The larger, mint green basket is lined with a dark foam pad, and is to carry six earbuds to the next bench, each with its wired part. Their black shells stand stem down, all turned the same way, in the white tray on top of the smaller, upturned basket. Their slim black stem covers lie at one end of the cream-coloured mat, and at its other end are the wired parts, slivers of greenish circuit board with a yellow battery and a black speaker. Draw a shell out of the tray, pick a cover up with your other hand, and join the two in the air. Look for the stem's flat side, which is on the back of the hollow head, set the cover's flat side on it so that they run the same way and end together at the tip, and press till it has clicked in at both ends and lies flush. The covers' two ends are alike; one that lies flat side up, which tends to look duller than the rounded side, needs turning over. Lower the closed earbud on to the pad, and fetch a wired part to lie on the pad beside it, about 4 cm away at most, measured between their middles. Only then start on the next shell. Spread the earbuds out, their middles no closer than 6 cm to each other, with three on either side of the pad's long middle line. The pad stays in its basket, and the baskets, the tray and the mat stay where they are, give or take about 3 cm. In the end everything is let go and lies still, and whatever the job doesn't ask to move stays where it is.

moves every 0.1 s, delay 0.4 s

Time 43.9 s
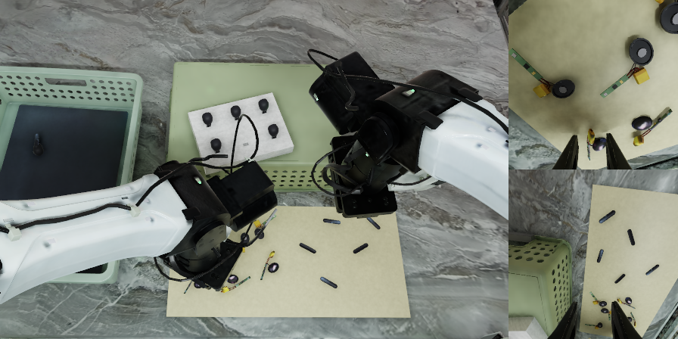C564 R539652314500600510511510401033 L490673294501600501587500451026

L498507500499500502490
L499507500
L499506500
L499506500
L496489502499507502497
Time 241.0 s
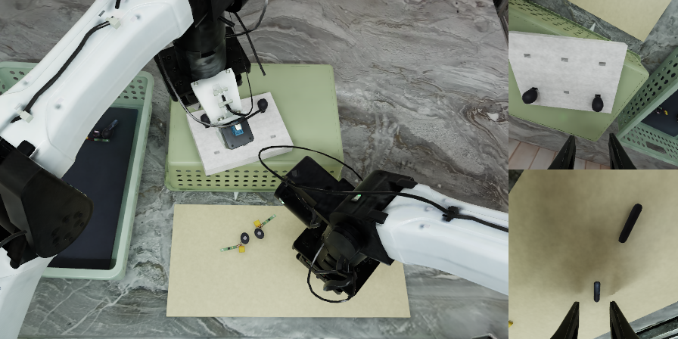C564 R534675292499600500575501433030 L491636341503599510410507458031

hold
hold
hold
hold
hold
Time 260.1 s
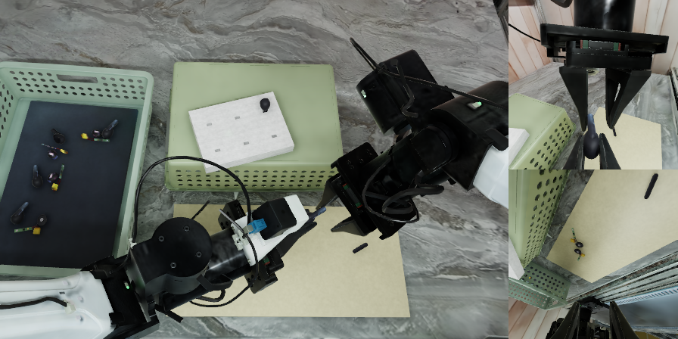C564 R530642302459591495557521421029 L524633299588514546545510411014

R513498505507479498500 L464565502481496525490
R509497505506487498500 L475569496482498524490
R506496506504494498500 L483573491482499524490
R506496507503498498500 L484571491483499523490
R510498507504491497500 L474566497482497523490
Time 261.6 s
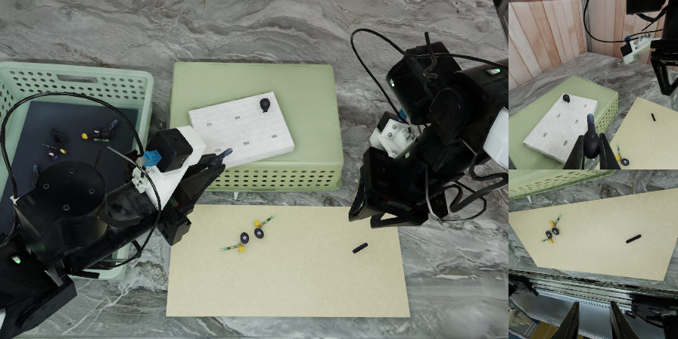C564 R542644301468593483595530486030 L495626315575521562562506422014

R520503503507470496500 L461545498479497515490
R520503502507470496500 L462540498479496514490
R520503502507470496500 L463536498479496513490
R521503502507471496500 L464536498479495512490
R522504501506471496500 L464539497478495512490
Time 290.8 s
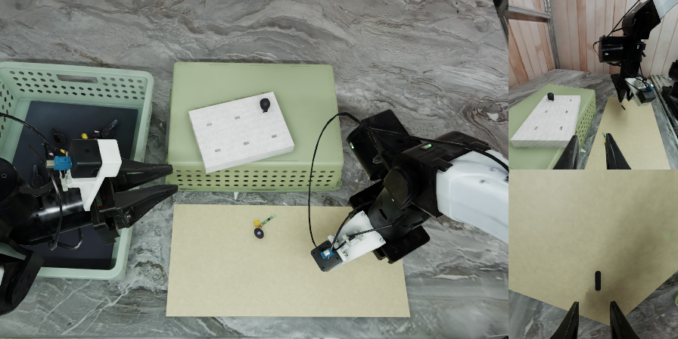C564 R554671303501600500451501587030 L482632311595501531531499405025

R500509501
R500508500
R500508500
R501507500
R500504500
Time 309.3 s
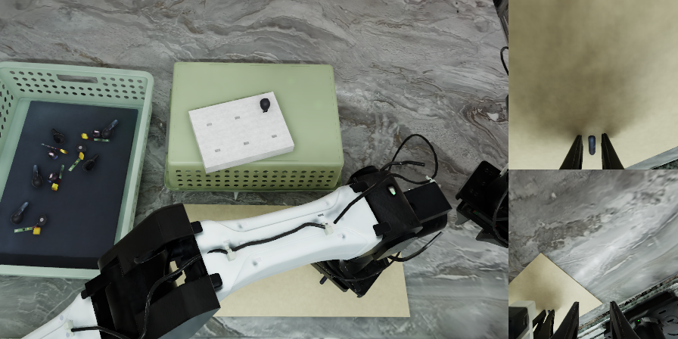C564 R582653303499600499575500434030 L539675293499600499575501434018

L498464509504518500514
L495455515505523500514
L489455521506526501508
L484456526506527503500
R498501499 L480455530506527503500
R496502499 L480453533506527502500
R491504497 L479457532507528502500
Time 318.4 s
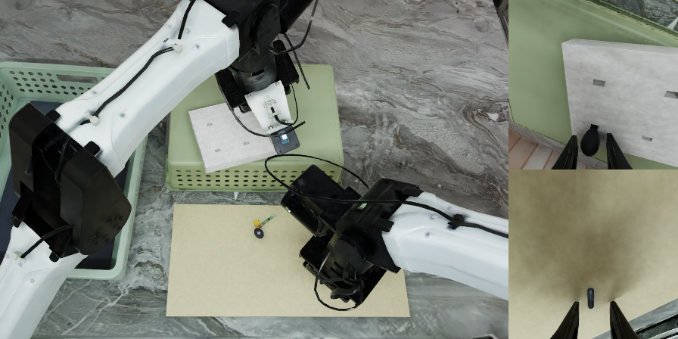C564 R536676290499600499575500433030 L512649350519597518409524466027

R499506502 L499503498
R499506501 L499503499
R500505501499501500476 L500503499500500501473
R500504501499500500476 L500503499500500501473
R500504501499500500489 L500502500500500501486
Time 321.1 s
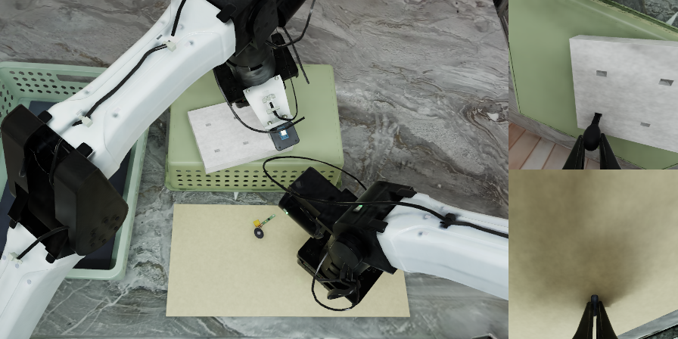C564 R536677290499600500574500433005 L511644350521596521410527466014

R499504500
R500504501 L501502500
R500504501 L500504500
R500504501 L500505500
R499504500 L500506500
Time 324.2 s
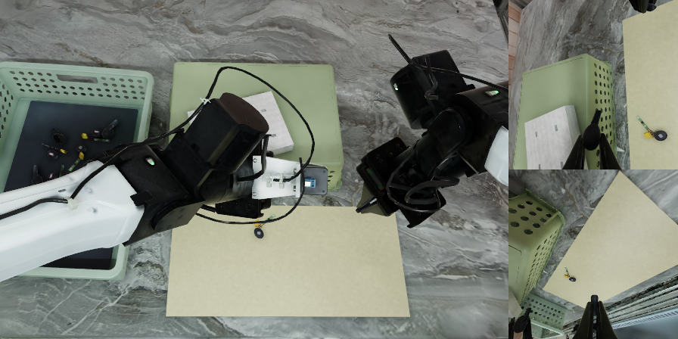C564 R544649309470595499553516417005 L517647319558569543504550414014

R474481486500499505500 L511488485501472469490
R474479487502501505500 L510489487501473470490
R476478488502502505500 L508494488500474472490
R478480490503502505500 L504497492500478476490
R480484492503502504500 L501496496501481480490
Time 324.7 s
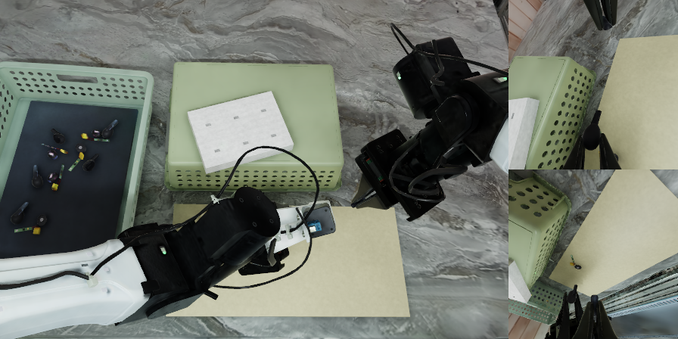C564 R539645308465594496553516417005 L522652306560556558539542418014

R484489496503502504500 L499492501502485483490
R487493499503502504500 L498491503502488486490
R492493502503502504500 L497492504502492490490
R495493502503501504500 L497494504502494492490
R496492502503501504500 L498496503502495494490
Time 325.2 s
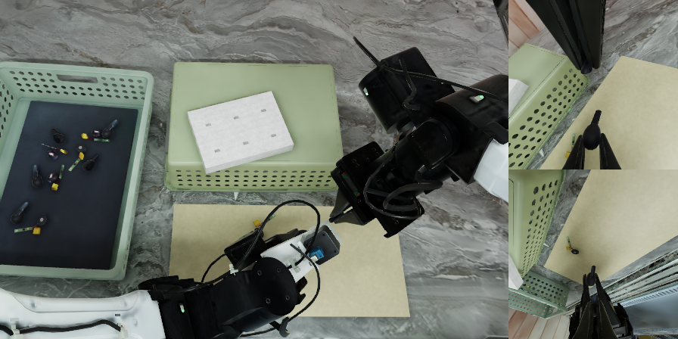C564 R532643302464593495553516417005 L525654300557546568560532427014

R497492501503500503500 L498497502502496495490
R497493501503500503500 L498498501502497495490
R497492501503500503500 L499497501501498496490
R496497500503499503500 L500497501501498497490
R494503500502499502500 L501496501501499497490
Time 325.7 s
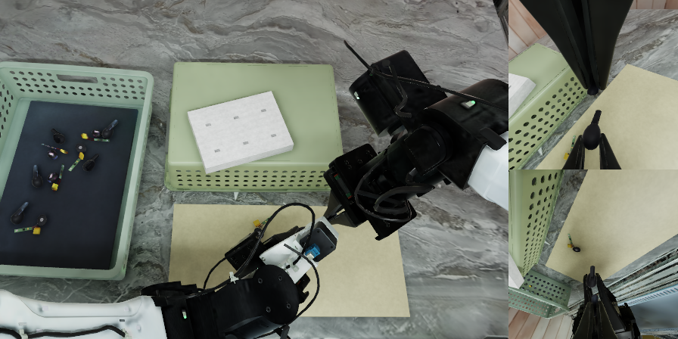C564 R530643302464593496551516416005 L525653301556542572567528432014

R493508499 L501497500
R493509500
R494508502
R495508503
R495508503
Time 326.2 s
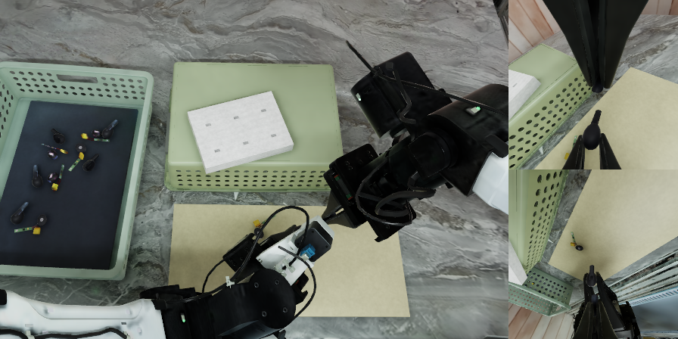C564 R529643302462593498552519417005 L524652301555539574570526434014

R495509502
R496508502
R497506502
R498504502
R499504502
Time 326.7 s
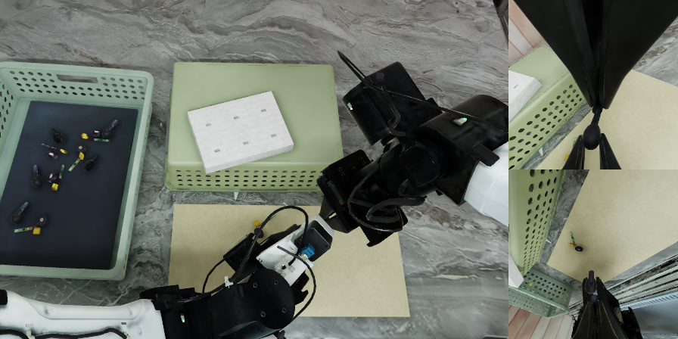C564 R528645302461592498551520417005 L524652301556538574570526434014

R499504501
R499504501
R499504501
R499503501
hold
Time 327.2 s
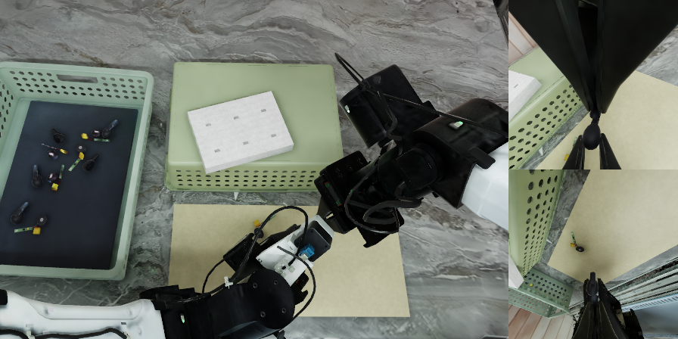C564 R527646302461592499551521417005 L524652301556538574570526434014

hold
hold
hold
R501500501 L502498500500501499490
R502501501501501499500 L504495500500501497490
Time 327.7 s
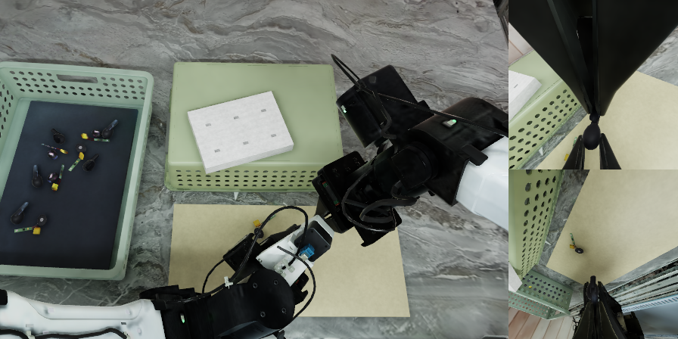C564 R527647302462592498551520416005 L524652301556538574570526434014

R502501501 L504494500501501497490
R502500501 L505493500501501496490
L504493500501501496490
L504493500501501496490
L505491500501501495490
L507488501501501494490
L507488501501501494490
L508486501502501493490
L509484501502501491490
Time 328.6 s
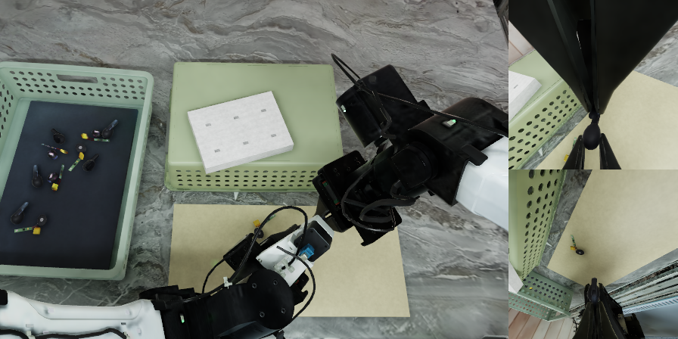C564 R527647303462593499551520416005 L524652301556538574570526434014

L508484501502501492490
L508485501502501492490
L507486501502501493490
L507486501501501493490
L507487501501501493490
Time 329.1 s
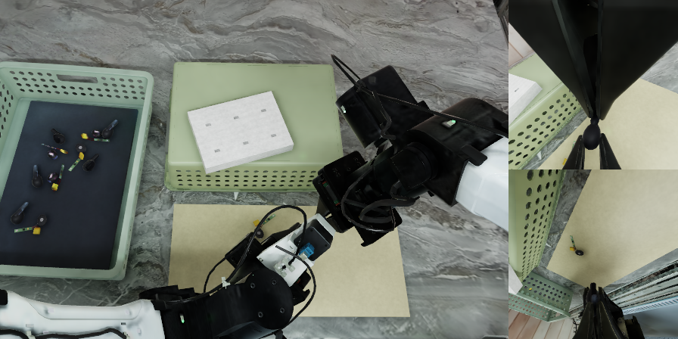C564 R527647303463593499551520416005 L525650301557536574571524434014

L506489501501501494490
L506489501501500495490
L505489501501500495490
L505490501501500495490
L505490501501500495490
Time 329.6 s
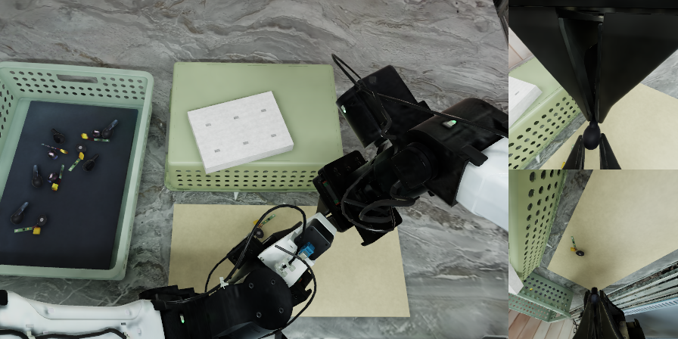C564 R528647303463593500551520416005 L526649301558534574571523433014

L505491501501500496490
L504491501501500496490
L504492501501500496490
L504492501501500496490
L503494501
L502496501
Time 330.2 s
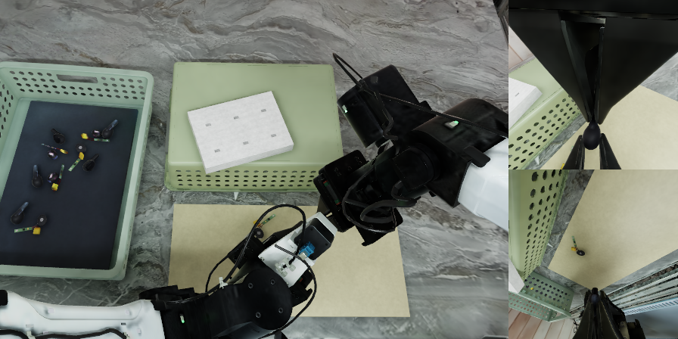C564 R528647303463593500551521416005 L526648301559533574571522433014

L502496500
L502496500
L502496501
L502496501
L502496501
L502497500
L502496500
L502497501
L502497500
L502497500
L501497501
L502497500
R499501499499499500514 L501497500
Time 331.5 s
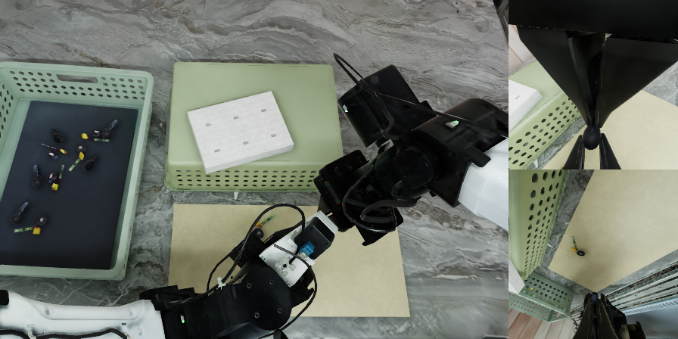C564 R528647303463593500551521416005 L527647301560531574572521433014

R499501499499499500514 L501497500
R500501500499499500509
hold
R501502501
hold
R505496501 L493501494
R508489502 L487501488
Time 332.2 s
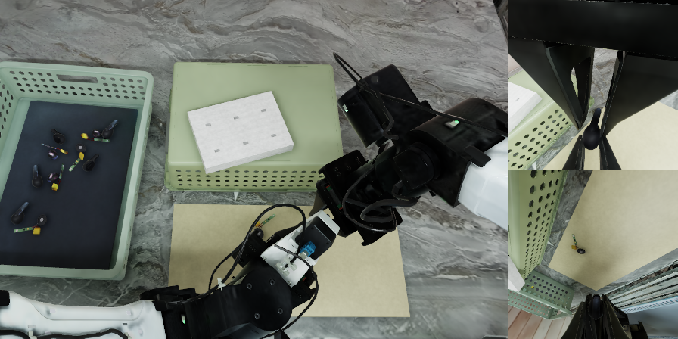C564 R527647303461592499551521416018 L527646301560530574572520433014

R517485504501501497512 L473498489499502502490
R524483507502502495512 L457496492497503504490
R525485508504502494507 L454502496496504507490
R530493507504503490500 L451515500494506512490
R534501505505504486500 L449531502492508519490
R540506506505505482500 L445538501490510523490
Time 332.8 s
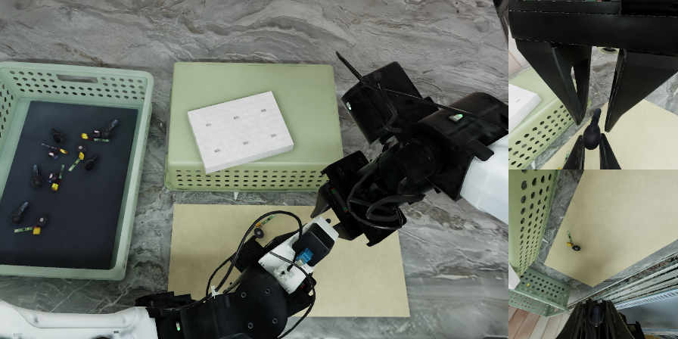C564 R529645302461592495552517416027 L526642298563527573572517432014

R544509506505506480500 L445538499489512524490
R547512504504506479500 L447541496488514525490
R548513503504506478500 L448548493487515526490
R546511503504505479500 L448554490485516526490
R543510504504505480500 L449557487484517526490
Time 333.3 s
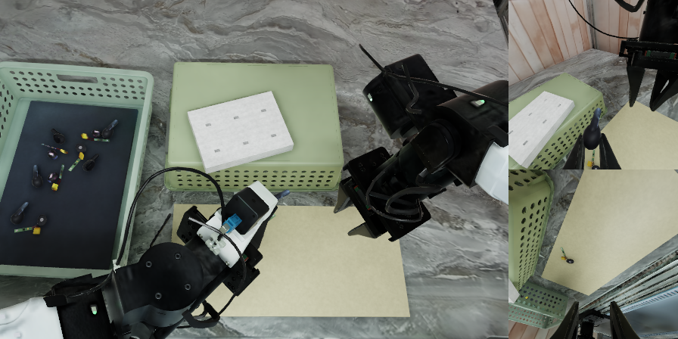C564 R538646302472596495549510414030 L508627304567522571571511430014

R542509504504505481500 L450557485483518524490
R533505504504503485500 L452557483481519523490
R524502503504502488500 L454555482480520521490
R517499504504501491500 L458548480480520518490
R515498503504501492500 L461541479481521514490
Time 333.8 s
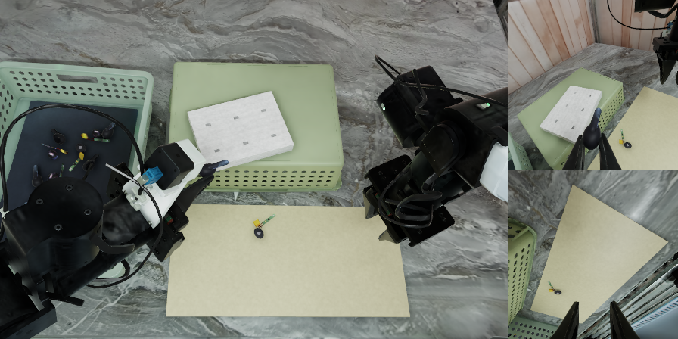C564 R550651302488599495545502411030 L491624310569529566565516426014

R514498503504501493500 L463540477481522512490
R514498503504501493500 L464543476480522511490
R512498502503501494500 L467546473479522509490
R509497502503501496500 L469547471479522506490
R506497501502501498500 L471546469479522504490
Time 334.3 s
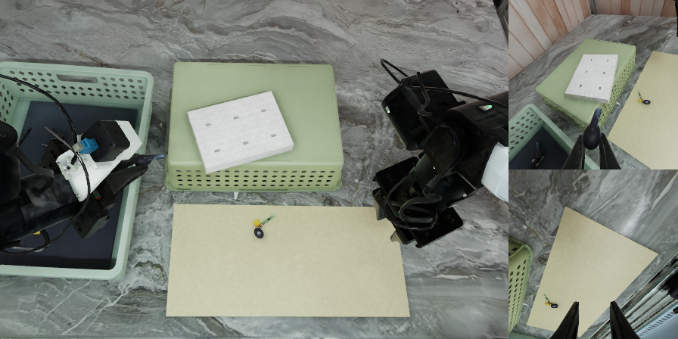C564 R554653303494600496544499410030 L471630315568546557555520419014

R503498500 L475547468479521503490
L479546466480520501490
L483544465480519500490
L488546464481517498490
L494544464482514496490
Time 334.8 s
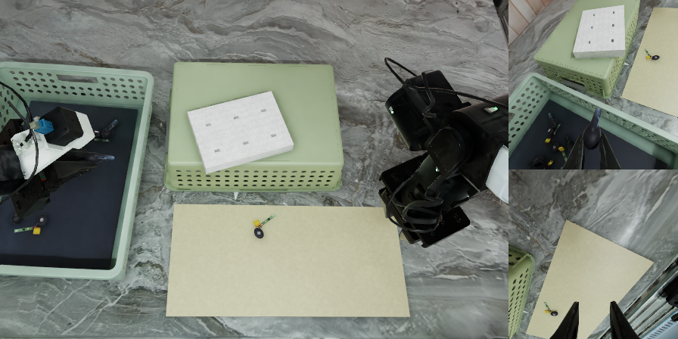C564 R557652304499600500544500410030 L453641320566562542541518410014

L499541464483511495490
L501534465484508495490
L504529466485506494490
L506526466485504494490
L508524465485503494490
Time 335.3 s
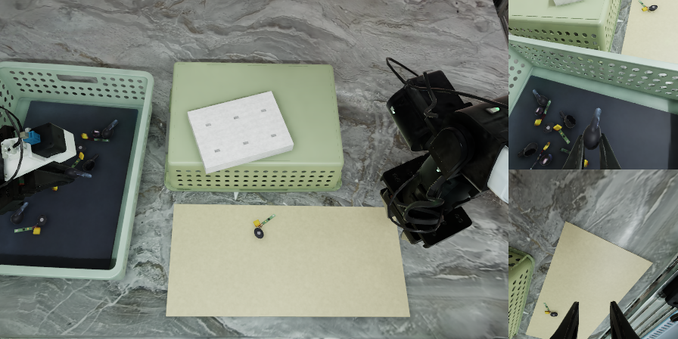C564 R557652303500600500543500410030 L442658321566570526524513404014

L509523463484502493490
L510523461483501493490
L510524459481501493490
L510524458481501493490
L510523458481501493490
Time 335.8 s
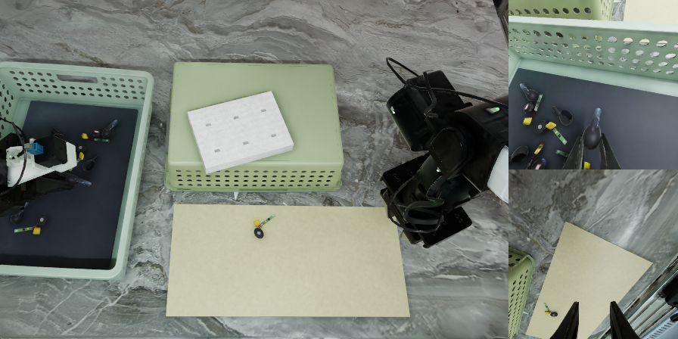C564 R557652303500600500543500410030 L441663323566571525519515403014

L511521457481500493490
L511518457481500493490
L511516457480500493490
L511515456480500492490
L511515456479500492490
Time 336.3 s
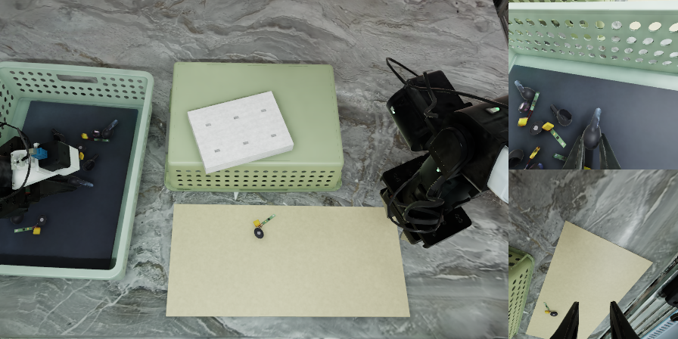C564 R557652303499600499543500410030 L440667324566571525519517403014

L511514456479500492490
L511514455479500492490
L511511459481500493514
L510505467485501494512
L508500476488501494510
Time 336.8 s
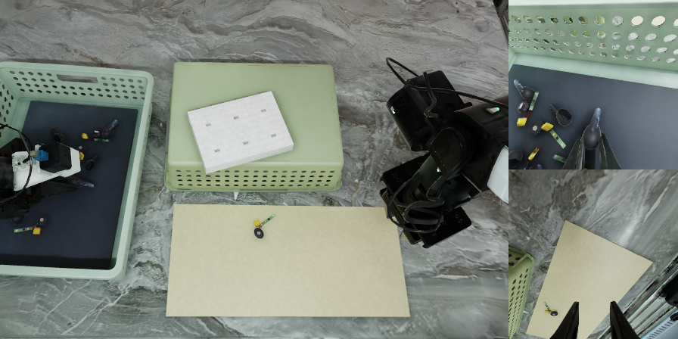C564 R557652303499600499543500410030 L440668323566571525519516403014

L507498483491501495500
L505498486492500496500
L504498490495500497500
L502498494497500498500
L501499497
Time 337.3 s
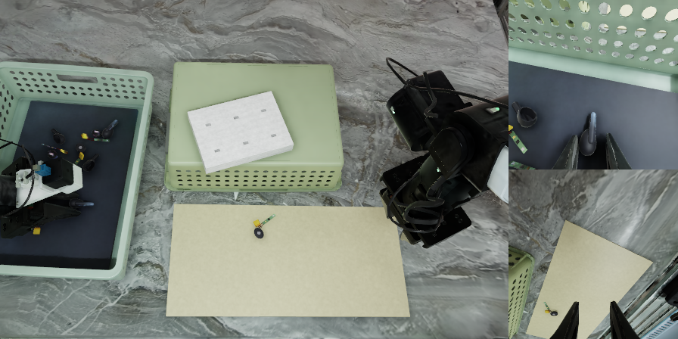C564 R557652303499600499543500410030 L442672316569571517519505402026

hold
hold
hold
hold
L496492500500500501508
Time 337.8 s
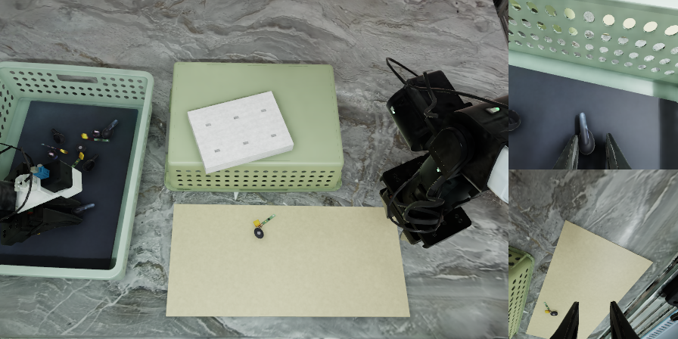C564 R557652303499600499543500410030 L443671313571569514519500402026

L492483499500500501508
L494472499502506504505
L497462503507512507500
L508461502509519510500
L517466496508523513500
L524473491506525515500
